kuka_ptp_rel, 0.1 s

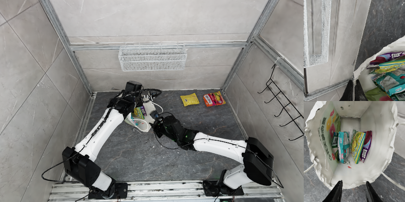R joints 55 89 56 7 13 -4, 302 59 218, 69 59 -42, 70 -70 16, 36. L joints -27 88 89 -37 -18 62, 420 146 324, 82 -8 -57, -58 -22 -79, 3. Camera -112 70 903, 64 -1 -77, -2 -100 -1

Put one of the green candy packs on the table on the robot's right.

R: PTP_REL {A1 0.19, A2 2.81, A3 1.61, A4 1.32, A5 1.77, A6 0.58}
R: GRIP(35.9)
L: GRIP(0.0)
